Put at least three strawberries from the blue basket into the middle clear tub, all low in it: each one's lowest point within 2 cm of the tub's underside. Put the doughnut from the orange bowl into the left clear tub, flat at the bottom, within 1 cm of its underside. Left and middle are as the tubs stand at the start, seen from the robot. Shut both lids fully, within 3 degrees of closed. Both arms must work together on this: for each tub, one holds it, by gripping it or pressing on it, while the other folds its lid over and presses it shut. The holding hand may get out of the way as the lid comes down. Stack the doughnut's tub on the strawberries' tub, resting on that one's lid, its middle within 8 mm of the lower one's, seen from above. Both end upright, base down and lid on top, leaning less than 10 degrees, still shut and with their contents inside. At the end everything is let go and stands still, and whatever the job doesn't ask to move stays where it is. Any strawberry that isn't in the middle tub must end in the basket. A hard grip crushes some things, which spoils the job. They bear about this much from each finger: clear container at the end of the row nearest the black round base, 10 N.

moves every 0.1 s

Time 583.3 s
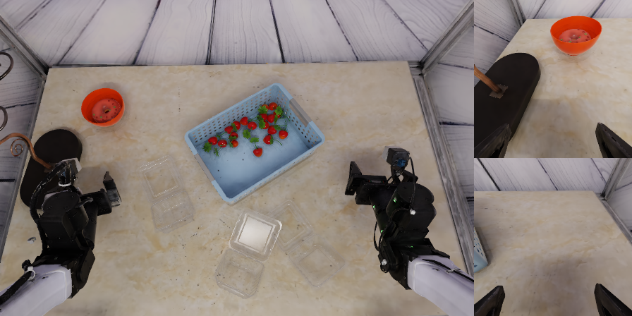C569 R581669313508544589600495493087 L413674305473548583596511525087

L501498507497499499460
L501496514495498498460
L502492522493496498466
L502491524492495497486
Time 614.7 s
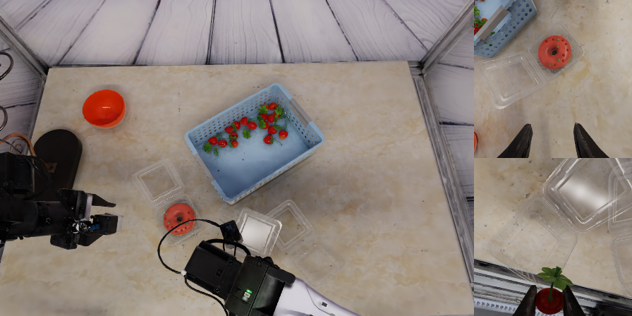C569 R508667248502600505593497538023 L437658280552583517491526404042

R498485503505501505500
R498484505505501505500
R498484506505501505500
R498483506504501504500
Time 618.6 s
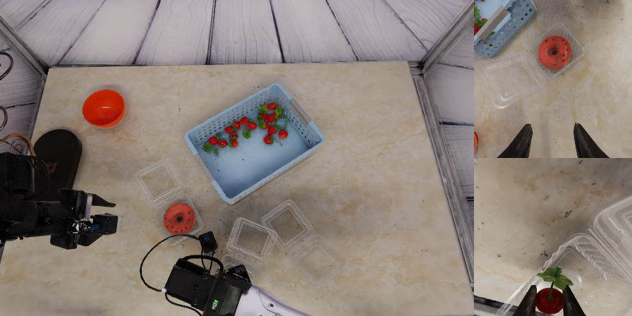C569 R495685247495599510592500538023 L437658280552583518491526404042

R505515495499501497500
R505515495498501497500
R505513496
R503508498
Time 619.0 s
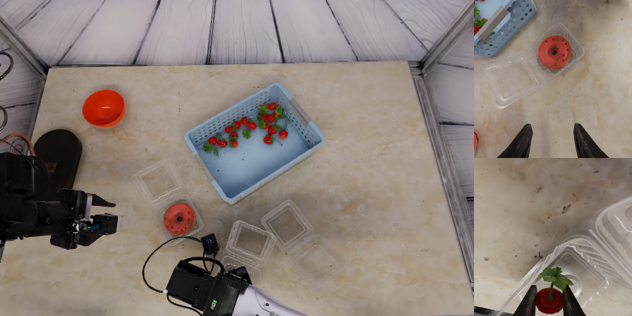C569 R496688246498600509593498538023 L437658280552583518491526404042

R500502499
hold
hold
hold
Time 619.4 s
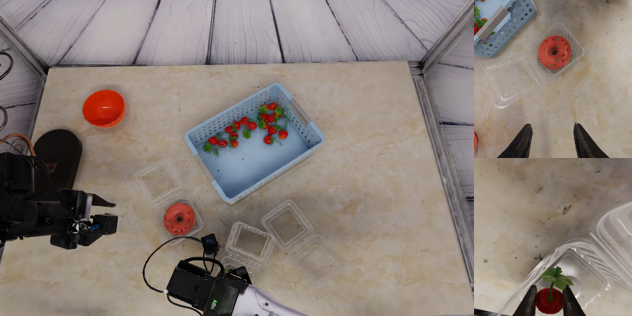C569 R496688246498600509593499537023 L437658280552583518491526404042

hold
R500500499500499500514
R500500499500499500512
R500499499500499500507
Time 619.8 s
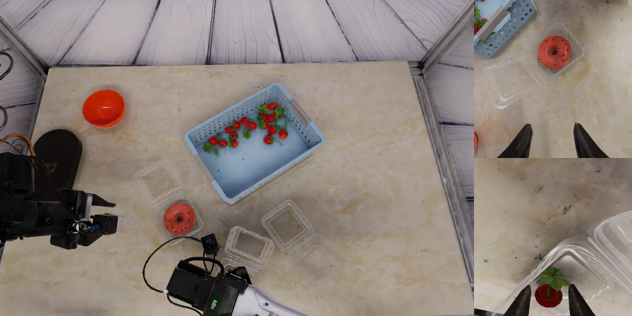C569 R496688246498600509593499538035 L437658280552583518491526404042

hold
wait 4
R499490501
R497480501
R496463503
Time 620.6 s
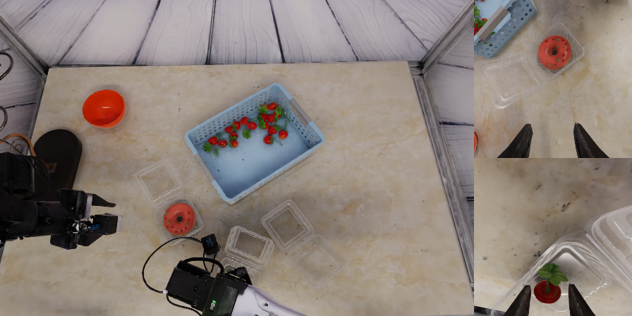C569 R496688246499600509593498538035 L437658280552583518491526404042

R494448505
R499436513501495502500
R506429520502491502500
R514430532503488502500
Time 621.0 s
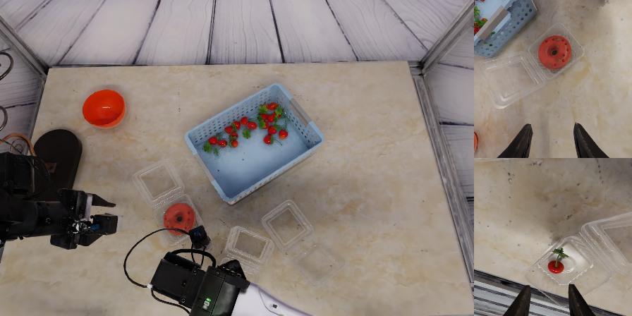C569 R492671250495599510590500543035 L437658280552583518491526404042

R519436543503487502500
R523452545503487500500
R523465542502486500500
R520473537502486500500
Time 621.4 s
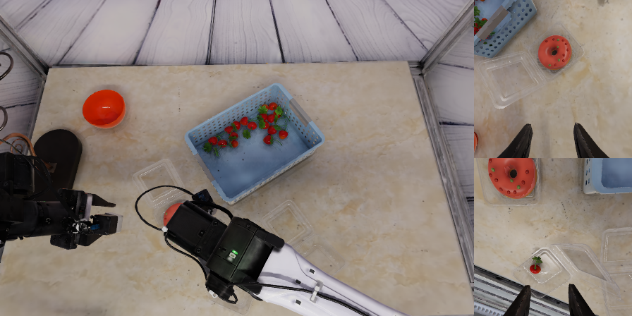C569 R497657265492599512586500551035 L437658280552583518491526404042

R518479538502486501500
R516483541502487501500
R515489543502487501500
R515496544501487501500
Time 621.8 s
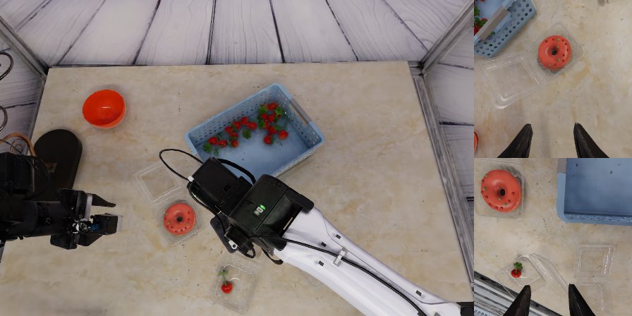C569 R503653278490599514580500559035 L437658280552583518491526404042

R515501543501487501500
R514501543502487502500
R513502544502487502500
R512503545503487503500
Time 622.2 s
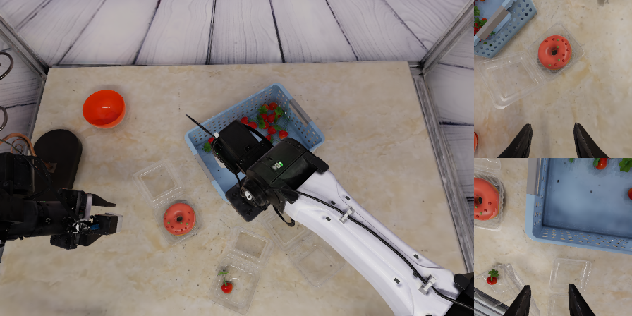C569 R508654291489599513574500567035 L437658280552583518491526404042

R511505546503488503500
R512508545503488503500
R510508546504488504500
R511509546504488505500
